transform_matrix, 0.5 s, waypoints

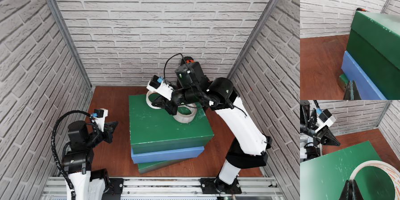R 225 48 437, 24 76 -61, 96 -26 6, 7. L 217 231 290, 78 -53 -34, -47 -85 25, 0. Camera -121 73 883, 63 -1 -78, 0 -100 1
right matrix: 0.115 0.964 0.240 0.225 0.602 -0.260 0.755 0.048 0.790 0.058 -0.610 0.437; gripper: 0.007
left matrix: 0.419 -0.469 0.778 0.217 0.039 -0.846 -0.531 0.231 0.907 0.252 -0.336 0.290; gripper: 0.000

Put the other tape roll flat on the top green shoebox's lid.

right matrix: 0.135 0.977 0.166 0.180 0.657 -0.213 0.723 0.069 0.742 0.011 -0.670 0.417; gripper: 0.000
